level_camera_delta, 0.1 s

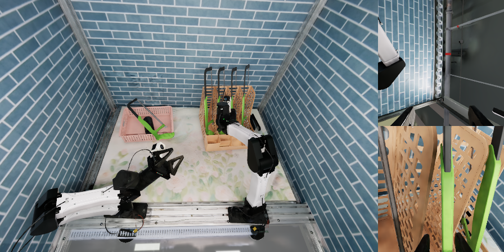R 303 690 690, 53 31 79, 83 -40 -40, 30. L -23 505 270, 74 -56 38, -61 -79 2, 59. Camera 882, 4 78 63, 100 -5 0

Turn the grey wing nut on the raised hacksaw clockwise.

R503500506501498501495 L500500500500500500501
